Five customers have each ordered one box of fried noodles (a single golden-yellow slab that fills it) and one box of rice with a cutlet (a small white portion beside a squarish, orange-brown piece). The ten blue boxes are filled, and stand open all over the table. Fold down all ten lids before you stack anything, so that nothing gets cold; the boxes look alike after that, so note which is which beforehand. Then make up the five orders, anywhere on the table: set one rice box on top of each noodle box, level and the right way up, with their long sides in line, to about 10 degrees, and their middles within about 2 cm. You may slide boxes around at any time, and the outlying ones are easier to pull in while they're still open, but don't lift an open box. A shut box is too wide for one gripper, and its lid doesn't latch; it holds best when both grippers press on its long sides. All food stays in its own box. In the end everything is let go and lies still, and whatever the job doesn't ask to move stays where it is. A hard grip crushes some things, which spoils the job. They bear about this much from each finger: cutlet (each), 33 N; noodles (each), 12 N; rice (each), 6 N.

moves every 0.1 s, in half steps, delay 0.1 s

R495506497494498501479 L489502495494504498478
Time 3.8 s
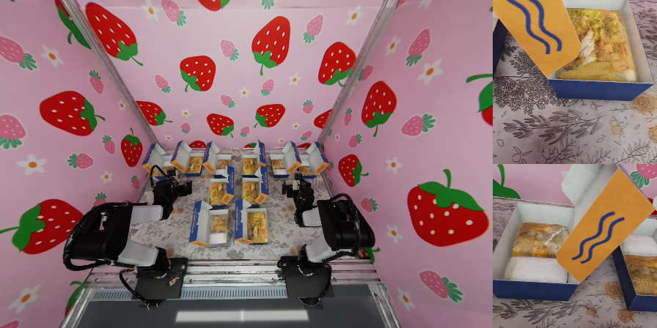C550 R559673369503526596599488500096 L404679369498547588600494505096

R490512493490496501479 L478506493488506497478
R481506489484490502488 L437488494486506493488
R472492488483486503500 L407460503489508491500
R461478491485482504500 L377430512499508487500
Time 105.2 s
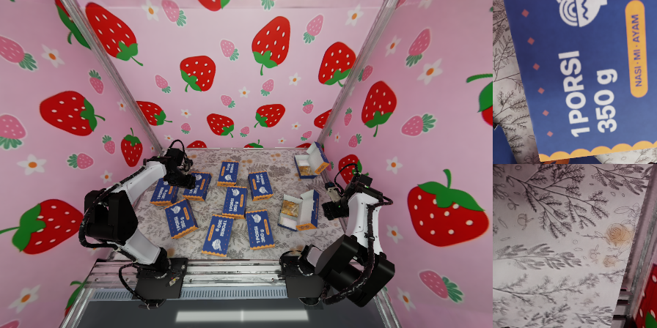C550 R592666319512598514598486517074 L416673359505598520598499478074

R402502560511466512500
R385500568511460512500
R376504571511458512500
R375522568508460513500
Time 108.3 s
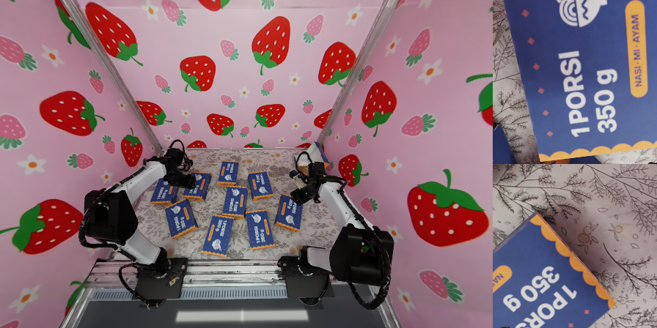C550 R562671345491594533590493544074 L416673359505598520598499478074

R601470620570554546500
R608466627576548545500
R612464627581538541500
R616458625583528538500
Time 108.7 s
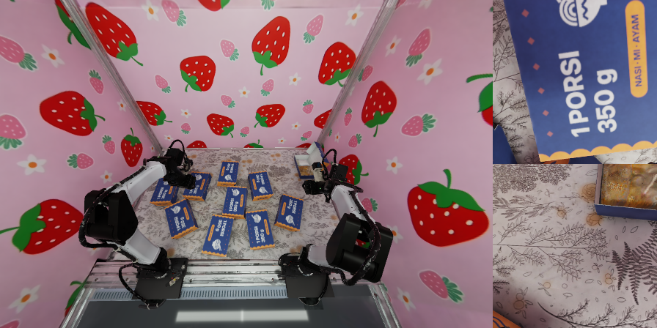C550 R580669360488577562599506512074 L416673359505598520598499478074

R612460617577518532500
R608462608572512526500
R582466590555506515500
R564464576544502505500
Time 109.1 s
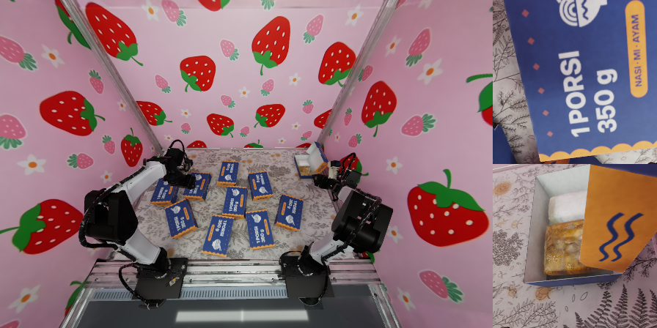C550 R598673375486555582597524500074 L416673359505598520598499478074

R538464559533500498500
R522474543522500496500
R511488538515502496500
R508494542511502495500
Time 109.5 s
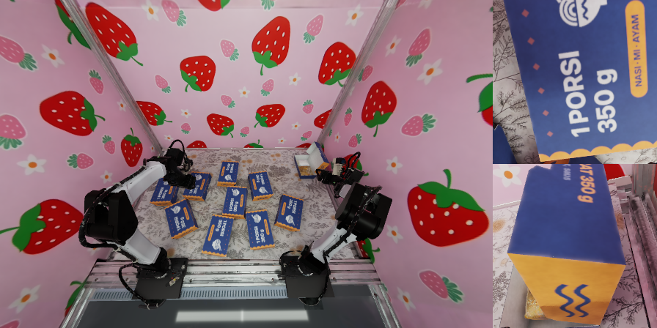C550 R603671383486545588596527501074 L416673359505598520598499478074

R503502553511502495500
R502508559509502494500
R504508548506502494500
R507504536506504494500
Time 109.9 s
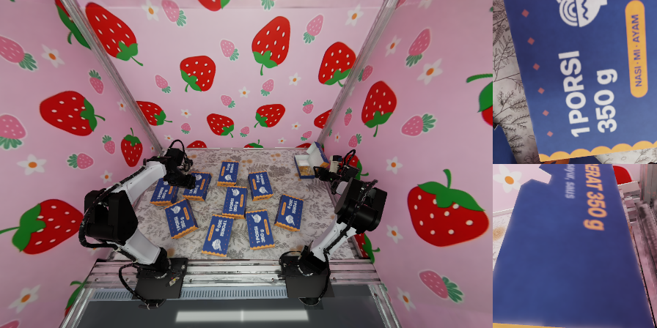C550 R602674390484544588596528503074 L416673359505598520598499478074

R512496522507504493500
R514492514507504493500
R514492512507504493500
R513492509507504493500
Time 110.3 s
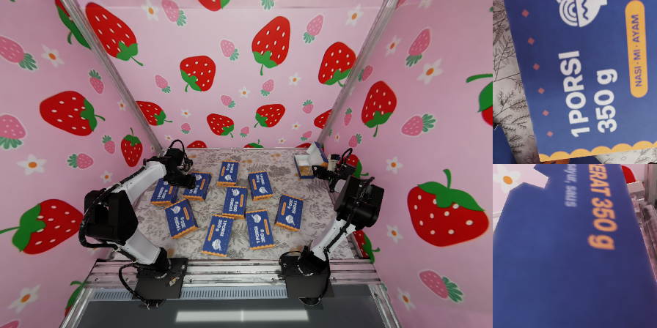C550 R601675393484544588596528504074 L416673359505598520598499478074

R513494509506504494500
R512494508506504494500
R510496507505504496500
R507494504505502496500
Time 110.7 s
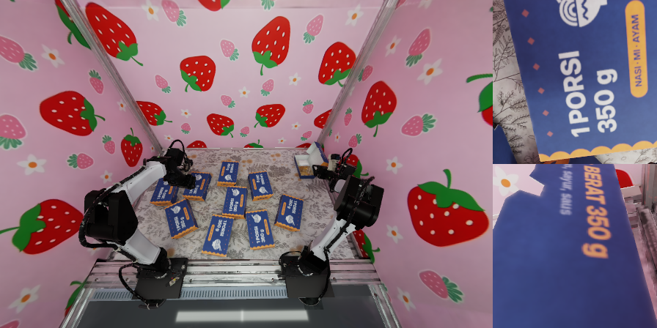C550 R602674394485543589596527503074 L416673359505598520598499478074

R505496503
R503500499
hold
R499504497
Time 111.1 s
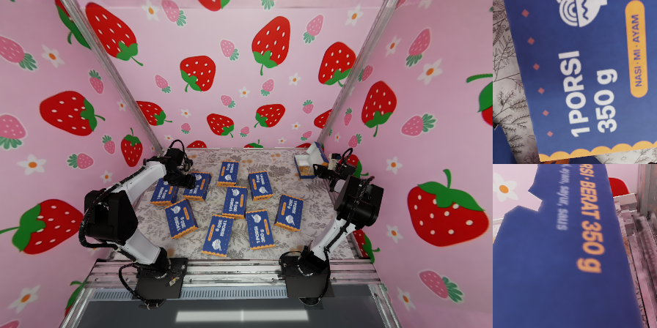C550 R603673394487541590597525503074 L416673359505598520598499478074

R499504497
R499504497
R499504497
R499504497
R499504497
R498504499
R497504498497500501460
R498502499497500501460
R499502497499500502475
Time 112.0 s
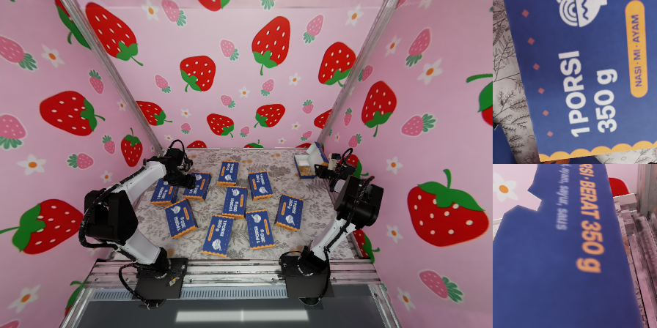C550 R603673394487541590597525503049 L416673359505598520598499478074

R501500498499500502488
R497500493500502500488
R496498488500502500488
R489498469500506500490
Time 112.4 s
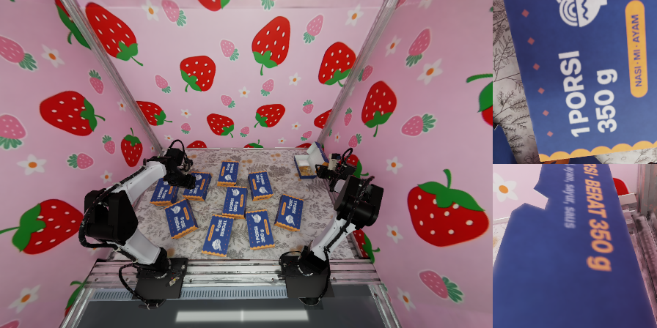C550 R603673394487541590597525503043 L416673359505598520598499478074

R484496451500508500490
R473496425499512502490
R466496410499514502490
R458498397498516503490
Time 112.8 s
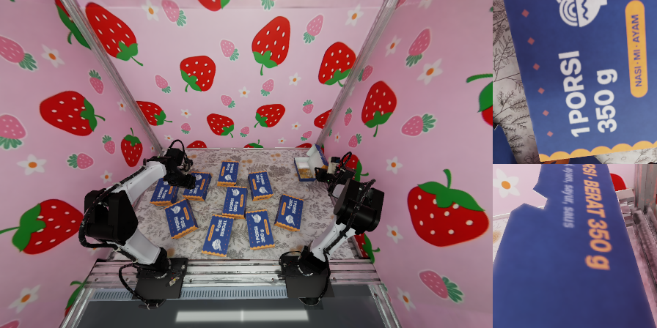C550 R599673385491540591597524499043 L416673359505598520598499478074

R457500392498518503490
R454502395498518503490
R457502399498518503490
R460502416498514503490
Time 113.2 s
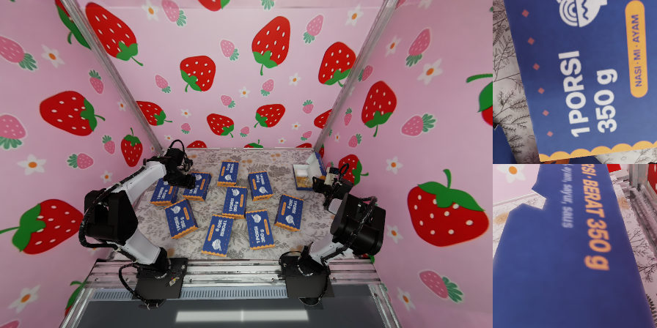C550 R592674370498541591597524492043 L416673359505598520598499478074

R465502429498512503490
R474500452499508502490
R479500467
R485500483
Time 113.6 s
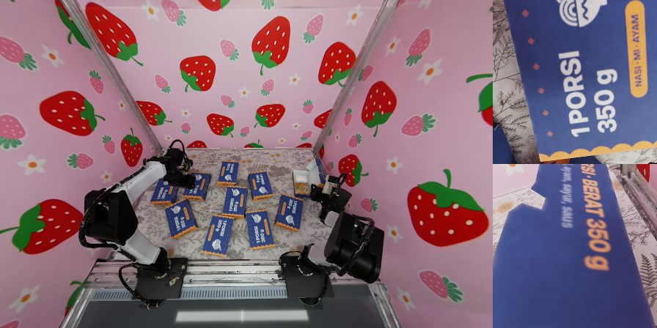C550 R588674359503541591596524486043 L416673359505598520598499478074

R489500491
R492500494
R492500494
R492500494
R492500494
R493500496
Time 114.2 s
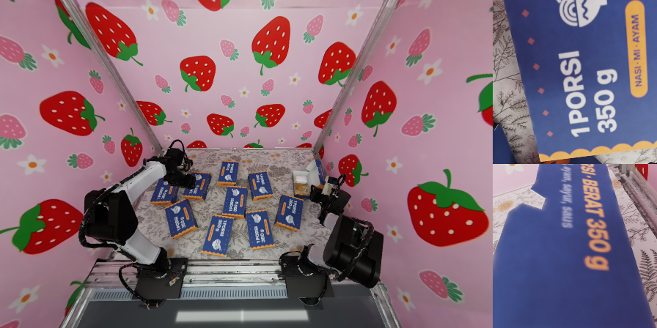C550 R587674358504541591596524485043 L416673359505598520598499478074

R495500497
R497500498
hold
hold
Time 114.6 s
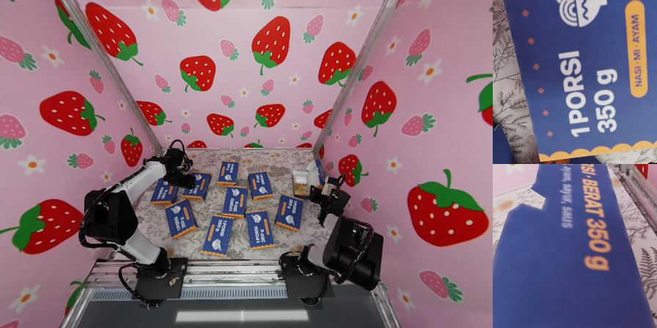C550 R587674358504541591596525485043 L416673359505598520598499478074

hold
hold
R496502499499498502533 L508502498501508498516
R496504499499498502533 L517502499502518497516
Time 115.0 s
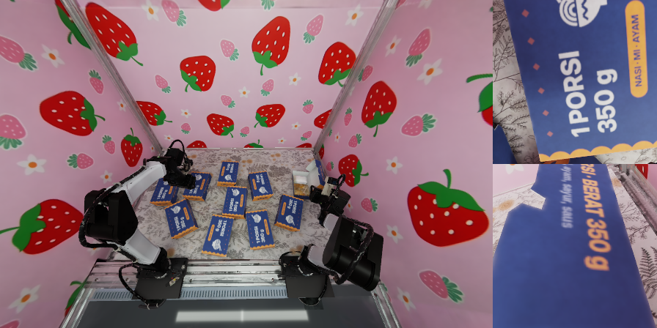C550 R587674357504542591596525485048 L416673359505598520598499478077

R493502488496496502522 L535506494506534494509
R494500477496496502500 L549508492508548491500
R492496454491498506500 L560512485509558489500
R490494436487498508500 L570514482509564489500
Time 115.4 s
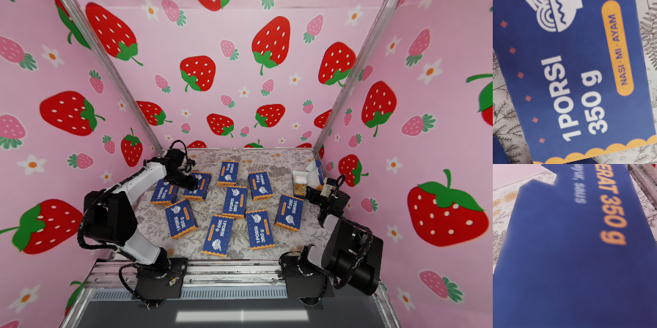C550 R584674355501544590595527486074 L419673358510597521594498466089

R494484436478500512500 L573516481512566489500
R493478442467498517500 L573514481513566487500
R500450467463496509500 L571514480513566487500
R511416483466496497500 L572512483516566487500
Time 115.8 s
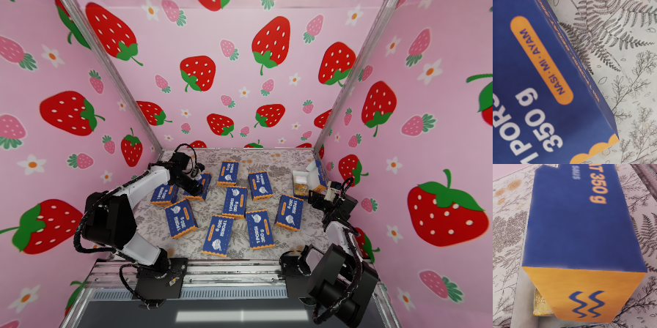C550 R584669347499551586594531483074 L428675356520596520580496440089

R537412495464494474500 L573512481516568487500
R562426500459492453500 L572512478517568485500
R588470505438486445500 L572512478520566484500
R601504507421480442500 L572512478520566484500
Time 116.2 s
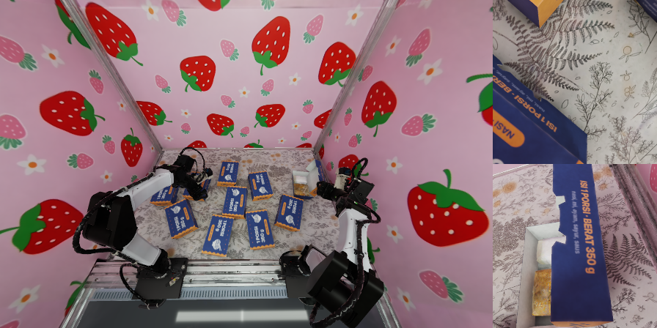C550 R590652349504562578597517482074 L437677353531593518557497418089

R607518513413474447500 L573512477520566484500
R604516514412470451500 L574508479521566483500
R589528518432472462500 L573514477521566483500
R573542520449478468500 L573518474521564483500
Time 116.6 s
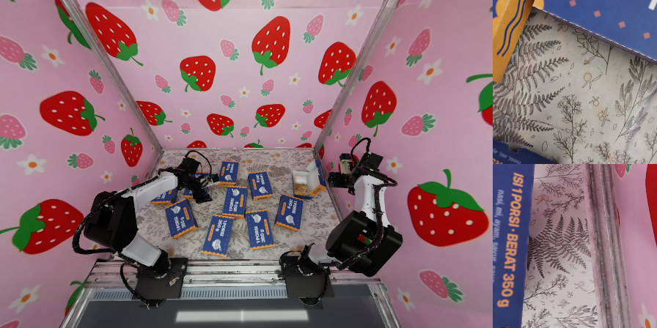C550 R606652356513585552599489493074 L446678351541590516531503405089

R539570507469484482500 L568522473518560483500
R517578507484490487500 L565526471516556484500
R483562508493488493500 L550528476508544488500
R460546514496486492500 L538530475501532491500
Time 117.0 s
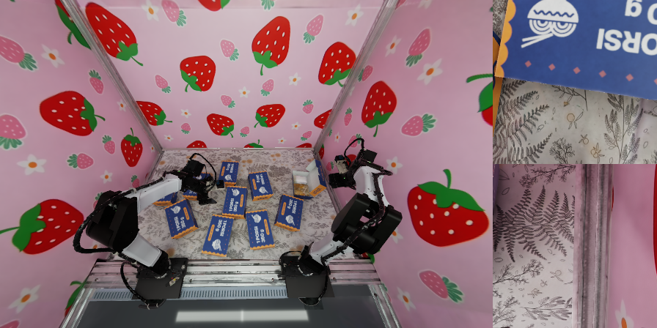C550 R609663357514592538598483504074 L455678349550585514505513401089

R432518530501480491500 L523526479497520493500
R414504536507476490500 L517522482496514495500
R405508538508474491500 L514520483495510497500
R405520535510474492500 L512522482493508496500
